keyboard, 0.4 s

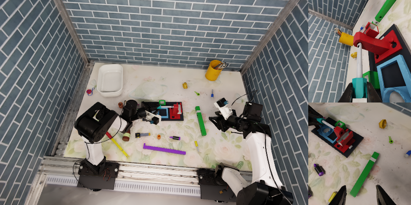R 322 729 352, -46 67 58, 79 1 61, 45. L 38 815 448, 86 23 45, 1 88 -47, 22. Camera 911, 2 86 51, 100 -2 0

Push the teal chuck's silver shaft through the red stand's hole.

L> d4 w1 x11
